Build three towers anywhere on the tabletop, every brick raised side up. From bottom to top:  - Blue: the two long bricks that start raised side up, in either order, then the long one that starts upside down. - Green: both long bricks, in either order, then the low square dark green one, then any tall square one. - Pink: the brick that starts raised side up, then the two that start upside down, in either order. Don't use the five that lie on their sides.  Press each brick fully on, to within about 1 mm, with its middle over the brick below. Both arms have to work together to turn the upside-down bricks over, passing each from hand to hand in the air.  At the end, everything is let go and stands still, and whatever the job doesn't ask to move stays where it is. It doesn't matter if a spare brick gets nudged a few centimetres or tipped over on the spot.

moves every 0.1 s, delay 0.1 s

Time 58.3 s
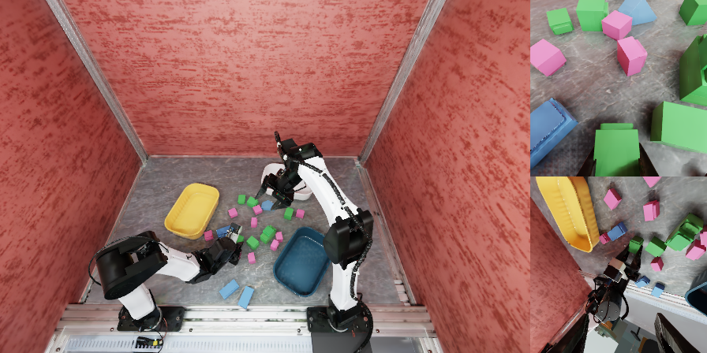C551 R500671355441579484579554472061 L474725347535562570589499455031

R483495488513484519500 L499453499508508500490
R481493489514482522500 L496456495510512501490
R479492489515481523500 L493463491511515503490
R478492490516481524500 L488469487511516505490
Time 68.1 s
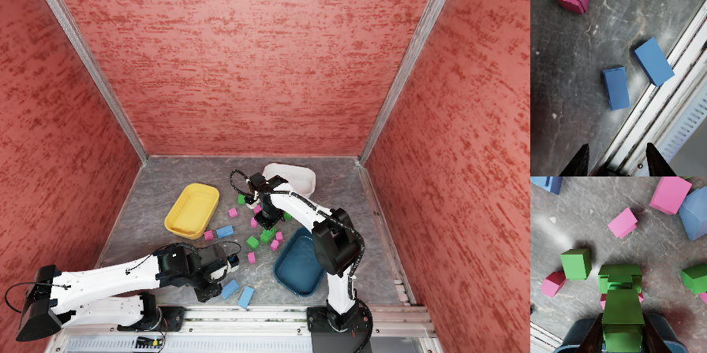C551 R506705353497600502564500577031 L461704299523597504552491415051

R498499501
R498498501
R499498501
hold
hold
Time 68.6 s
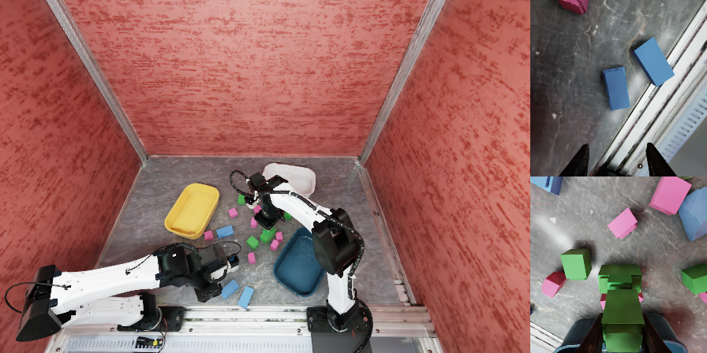C551 R505704353497600502564500577031 L462704299523597504552491415051

hold
R499499499500501500490
R500499498
R500501498
R501502499499502499490
R501504499
R501505498
R501507498498501498490
R501508498498501498490
R502509498497501498490
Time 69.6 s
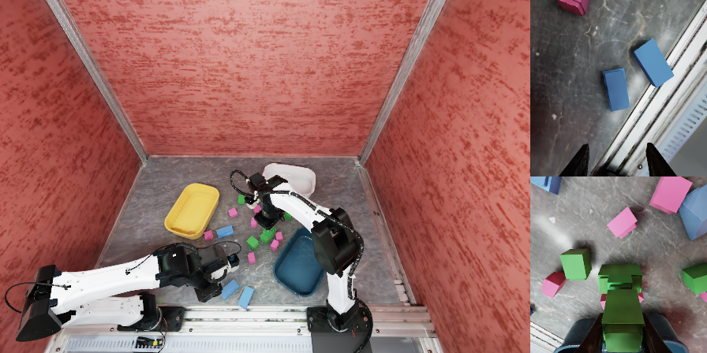C551 R506705353498600501564500577031 L462704299523597504551491415051

R501508498498501498490
R501508498
R501509498498501498490
R501508498
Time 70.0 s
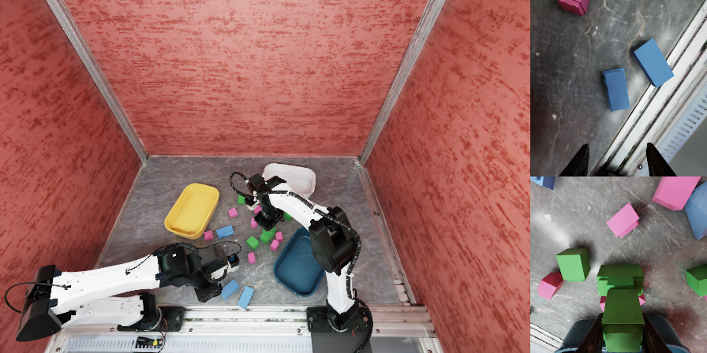C551 R506707352499600500564501577031 L462704299523597504551491415051

R501507499
R501505499
R501505499
R501505499
R501505499
R501505499
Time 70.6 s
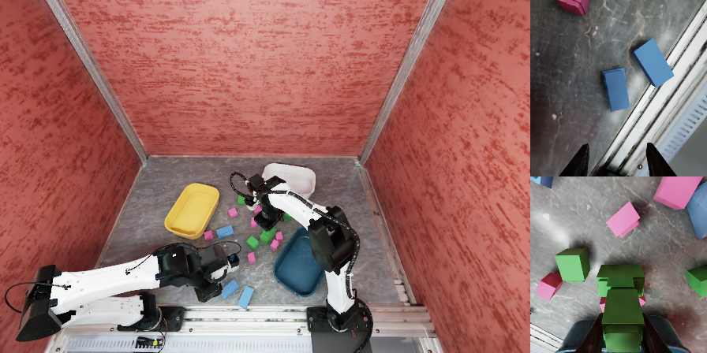C551 R506707352499600499564501577031 L462704299523597504551491415051

R501505499
R501505499
R501505499
R501512488494499499490
